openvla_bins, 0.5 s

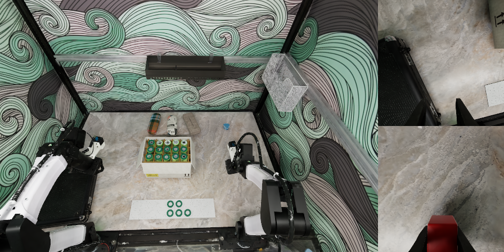R 215 195 919, -12 13 98, 98 -16 14, 29. L -390 180 761, 5 43 90, 97 18 -14, 34. Camera 865, 2 -65 -76

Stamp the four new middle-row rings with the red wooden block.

88 89 78 118 139 148 50 128 128 128 128 128 128 94
